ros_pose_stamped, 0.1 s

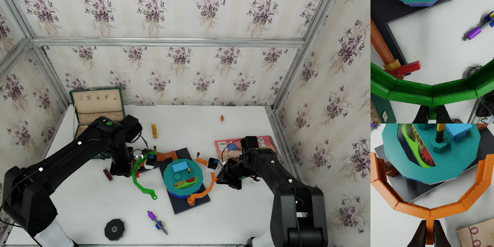R 268 -209 78, 10 56 -83, 99 -17 0, 9. L 261 135 148, -4 -4 -100, -100 -6 4, 9. Camera -113 -62 867, 65 -1 -76, 0 -100 2
right_pose: {position: {x: 0.2678, y: -0.2086, z: 0.0784}, orientation: {x: -0.730, y: -0.617, z: -0.226, w: 0.189}}
right_gripper: {position: 0.0089}
left_pose: {position: {x: 0.2611, y: 0.1345, z: 0.1478}, orientation: {x: 0.727, y: -0.686, z: 0.001, w: 0.030}}
left_gripper: {position: 0.0088}

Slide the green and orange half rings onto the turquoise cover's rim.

right_pose: {position: {x: 0.2679, y: -0.2086, z: 0.0784}, orientation: {x: -0.730, y: -0.617, z: -0.226, w: 0.189}}
right_gripper: {position: 0.0000}
left_pose: {position: {x: 0.2864, y: 0.0957, z: 0.1324}, orientation: {x: 0.702, y: -0.712, z: 0.015, w: 0.014}}
left_gripper: {position: 0.0000}
